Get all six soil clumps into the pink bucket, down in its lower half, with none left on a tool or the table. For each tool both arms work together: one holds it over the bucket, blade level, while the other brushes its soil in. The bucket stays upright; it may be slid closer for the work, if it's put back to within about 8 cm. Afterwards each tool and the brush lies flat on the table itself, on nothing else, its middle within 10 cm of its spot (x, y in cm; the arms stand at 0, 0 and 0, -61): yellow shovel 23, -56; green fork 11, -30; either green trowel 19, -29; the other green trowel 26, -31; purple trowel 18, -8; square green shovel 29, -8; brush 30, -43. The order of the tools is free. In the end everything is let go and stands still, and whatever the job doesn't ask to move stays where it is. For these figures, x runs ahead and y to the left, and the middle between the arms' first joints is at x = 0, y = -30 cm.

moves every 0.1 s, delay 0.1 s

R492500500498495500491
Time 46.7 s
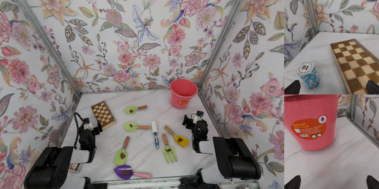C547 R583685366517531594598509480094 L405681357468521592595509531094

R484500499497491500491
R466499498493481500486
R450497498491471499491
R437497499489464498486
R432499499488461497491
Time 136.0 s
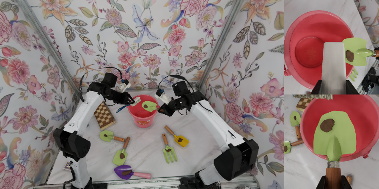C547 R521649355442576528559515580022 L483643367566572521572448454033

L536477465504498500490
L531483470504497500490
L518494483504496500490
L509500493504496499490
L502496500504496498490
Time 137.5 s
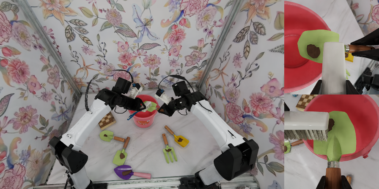C547 R522649355442577528559515580022 L498638355565572525573451453033

L501503500
L501502500
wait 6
L501504501500501499490
L501507501501502497490
L501510500501502496490
L502507498502503496490
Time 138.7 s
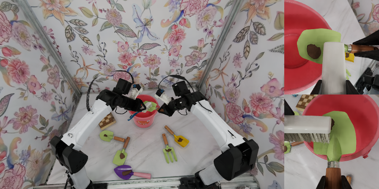C547 R522649355442577528559515580022 L498642355564573524573451453033

L502497499504503495490
R499498501 L500497499503502496490
R499498501 L500499499502502496490
R499498501 L500501499502502497490
R499498501 L500503499501502498490
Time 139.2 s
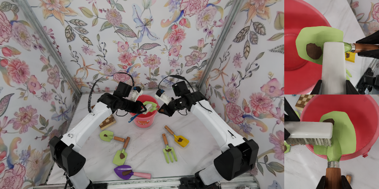C547 R522649355443577528559515579022 L499644355567570524571449451033

R499498500 L499504499
R499498500 L499505499
R498498500 L498507498
R498498500 L498507498
R498498500 L498508498
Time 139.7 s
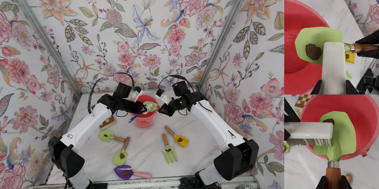C547 R522649355443577528559515579022 L499645355568569525570449450033

R498498500 L498508498
R498499500 L497508498
R498499500 L497509498
R498499500 L497509498
R498499500 L497508498
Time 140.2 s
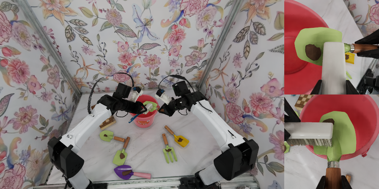C547 R522649355443577528559515579022 L499645355569568526569449449033

R498498500 L497507498
R498497500 L496507499
R498498500 L496507499
R498497500 L496507500
R498497500 L495507500498498502490
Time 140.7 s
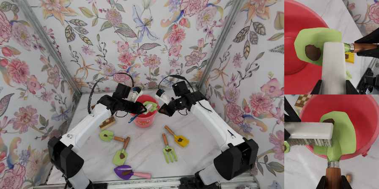C547 R522649355443577528559515579022 L499645355570567525568448448033

R498497500 L494507501498498502490
R498498500 L493507502498497502490
R498498500 L492507503497497503490
R499498501 L491508503497497503490
R500498501 L491508503497497503490
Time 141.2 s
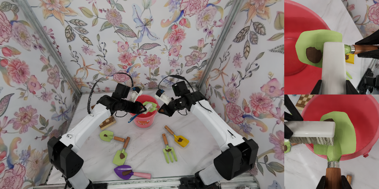C547 R522649355443577527559516579022 L499645356570566525568448448033

R501498502 L491508504497496503490
R501499502 L491508504498496503490
R501499502 L490508504498496503490
R502499502 L490509504497496503490
R502500502 L490507503497496503490
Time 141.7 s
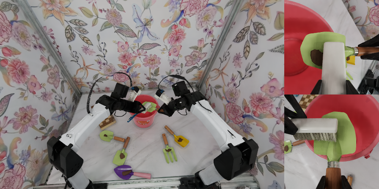C547 R521649355442577527558516580022 L497645357570566526568448449033

R502500502 L488507504497496504490
R502500502 L487507506497495504490
R502500501 L485508507497494504490
R502501501 L483509509497494504490
R503501500 L481509511498493505490
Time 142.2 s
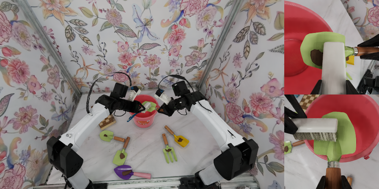C547 R521648355441576528558516580022 L497645357571565526567446449033

R503502500 L479510512498492505490
R502503498 L476512514498491506490
R502503498 L474513516498490506490
R502503497 L470513518498489507490
R503503497 L468515521498487508490
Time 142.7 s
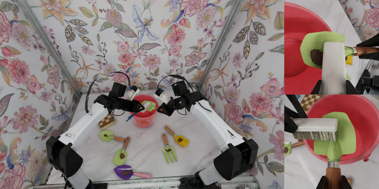C547 R520648356441575529557515581022 L496644358574563525565444449033

R504504497 L465515523499486509490
R504504496 L462517526499485509490
R505504496497501499490 L459516528499484510490
R505504496497501499490 L455516531500482511490
R505504496497501499490 L453515533500481512490
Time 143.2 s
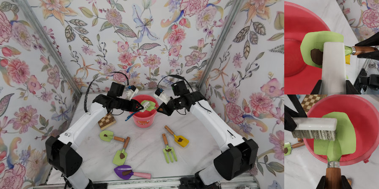C547 R520647356440575529557514581022 L495644358576561523563440450033

R505505496497501499490 L450514535501480513490
R505505495497501499490 L449510536501479513490
R500502498 L469500521500487508490
R498502498 L488488510501494504490
R498503499 L495479509502497501490
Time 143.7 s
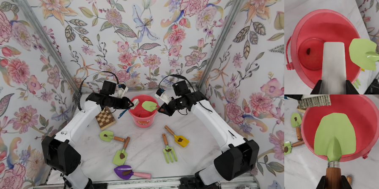C547 R521648355441576528559516580022 L479648366563569535577447465033

R498504500 L499480509503498500490
R499504500 L499486507502498500490
R499504500 L499493506
R500504500 L499495507
R500504500 L500493508503499499490
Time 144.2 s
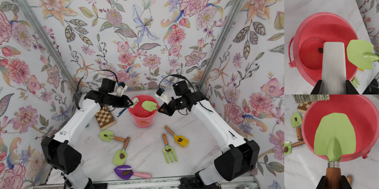C547 R521647355441576529558515580022 L478645366562570535578448465033

R500504501 L500491508503499499490
R500504501 L500491507503499499490
R500503501 L501492506503499499490
R500502501 L500497503
hold
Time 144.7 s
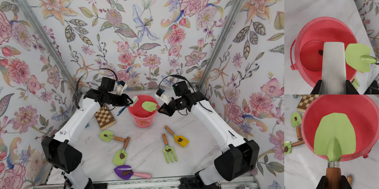C547 R522648355441576528559516580022 L478643368562569537578449465033

hold
hold
hold
hold
hold
hold
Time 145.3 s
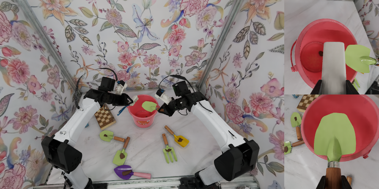C547 R522648355441576528559516580022 L478642369562569538578449464033

hold
L500502499
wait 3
R498495493501498500490
R495490485503496500490
R490483466506492502490
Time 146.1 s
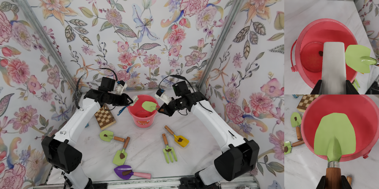C547 R521648355441576528558516580022 L478643369562569538578449465033

R485477446509487503490
R481483433511485504490
R479491431513485506490
R480512437511487505490
R481525446509489505490
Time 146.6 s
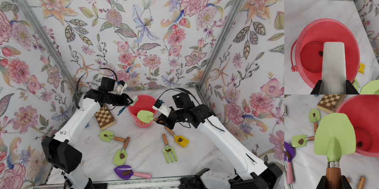C547 R516646332434571525544510589022 L478643369562569538578449465033

R482534458509492505490
R483538466509495505490
R485542476510497505490
R485543483510499506490
R487546497510501506490
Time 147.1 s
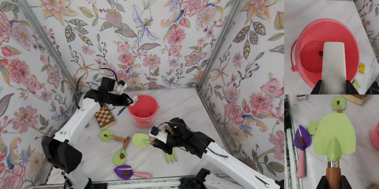C547 R510666310429568515528508596022 L478643369562569538578449465033

R488548508510502506490
R492543530509503506490
R494538545509503506490
R496530557509503506490
R497525559510501507490
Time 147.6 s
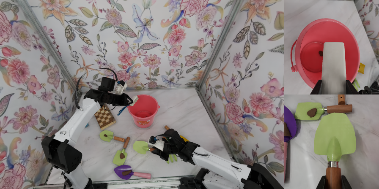C547 R510692313430570516531508595022 L478643369562569538578449465033

R495520544510498507490
R494516531510497506490
R491506519511496506490
R492504512509496505490
R496503505506498503490
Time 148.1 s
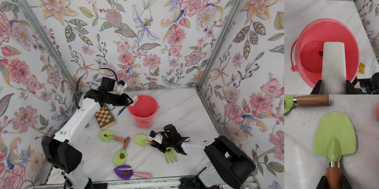C547 R510703326428566520532506595022 L478643369562569538578449465033

R499502502504499502490
R501501500503499501521
R501501500502499500521
R501501500501499500519
R502503499
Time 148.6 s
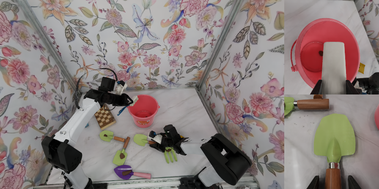C547 R508703327426563522530503595041 L478643369562569538578449465033

R502503499
R502503499
R502502499
R501502499
R501502499
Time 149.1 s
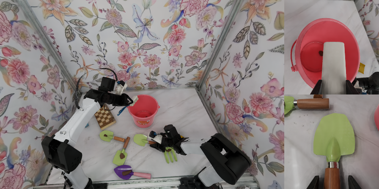C547 R509703327425563522530502596042 L478643369562569538578449465033

R501502498
R500501499
hold
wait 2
R501491499
R502482499
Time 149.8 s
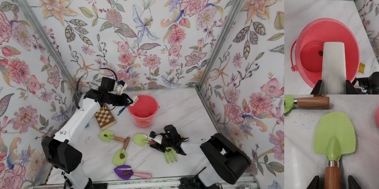C547 R509704327426563521530502596042 L478643369562569538578449465033

R504461498
R504441499
R496442485502499501500
R491456467500497500500
R485483446496496497500
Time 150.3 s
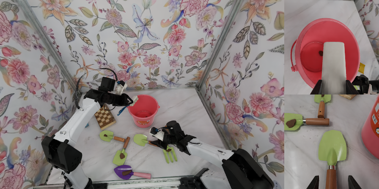C547 R509687325423560524529499596042 L478643369562569538578449465033

R481498438494497495500
R481507437495499495500
R481508441497502496500
R480506447499504497500
R478502452501506498500
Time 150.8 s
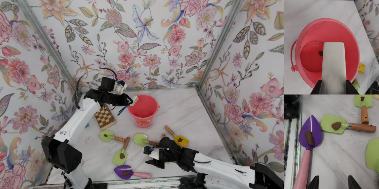C547 R499685296423563508512502599042 L478643369562569538578449465033

R480498468502508501500
R483496481502510502500
R490495499502511503500
R494493508502510504500
R495489510503508505500
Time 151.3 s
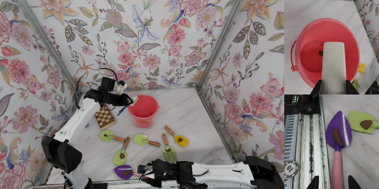C547 R494688280426567506510502600042 L478643369562569538578449465033

R495490509503506505500
R496491507503505504500
R496491506502505504500
R497492505502504503500
R497493503501502503500
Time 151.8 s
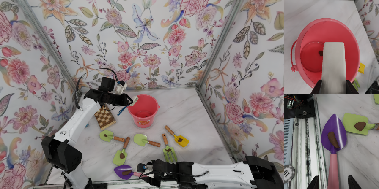C547 R494687281425565510514501599042 L478643369562569538578449465033

R498494502
R498496501
R499498500
hold
hold
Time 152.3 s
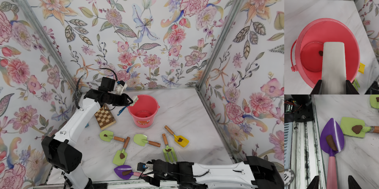C547 R493686282424563512516500599042 L478643369562569538578449465033

hold
R497507500
R493515500
R489527500500500499494
R488534500500500498494
R489528500
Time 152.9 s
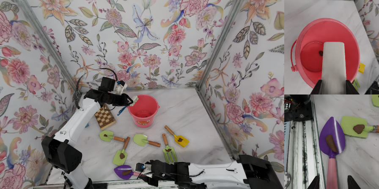C547 R491691282424564512516500599038 L478643369562569538578449465033

R488518501
R488512502501500504500
R490513501500500503500
R493514501
R495512500
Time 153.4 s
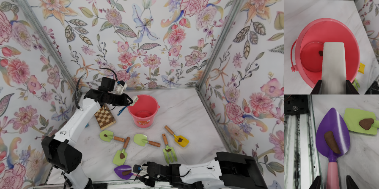C547 R487699282424564512516500599037 L478643369562569538578449465033

R496509500
R497510500
R498512499
R499515499
R500513499
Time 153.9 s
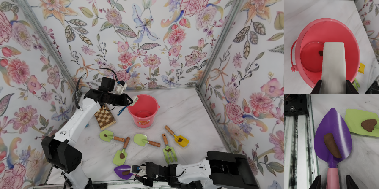C547 R485701283423563512516500599037 L478643369562569538578449465033

R501510499500500499489
R502507499500500499489
R503507499500500498494
R504508499
R504509498
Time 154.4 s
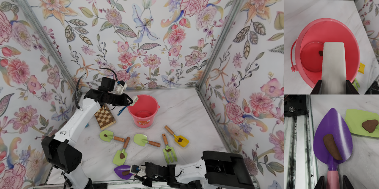C547 R484702283422562513516500599026 L478643369562569538578449465033

R504508498
R503506499500500498492
R502503500500500499492
hold
hold
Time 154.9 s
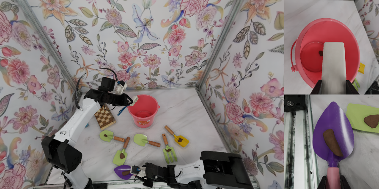C547 R485704283424564512516500599020 L478643369562569538578449465033

hold
hold
R500501500500500500481
R500501500500500500481
R500501500500500500482
hold
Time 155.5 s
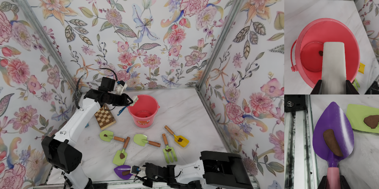C547 R485704283424563513516500599019 L478643369562569538578449465033

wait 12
R503498496
R504495492
R507489489
R509482487
R513469497499503499490
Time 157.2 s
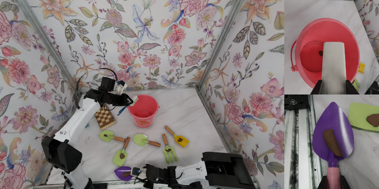C547 R486703280425564512515499599019 L478643369562569538578449465033

R514457508499505500490
R517446521500508499490
R518439530500509499490
R521437535499509497490
R525441534499507495490
